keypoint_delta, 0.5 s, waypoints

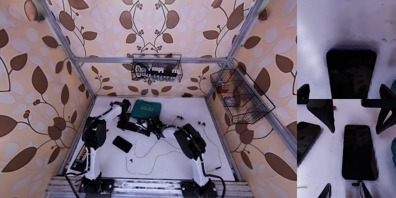R -84 846 420, -82 54 20, 23 -1 97, 33. L -200 850 469, 0 100 1, 25 -1 97, 92. Camera 896, -1 76 66, 100 2 0

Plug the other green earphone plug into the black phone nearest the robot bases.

R491482441505506475495506485 L474476452495502499476498505
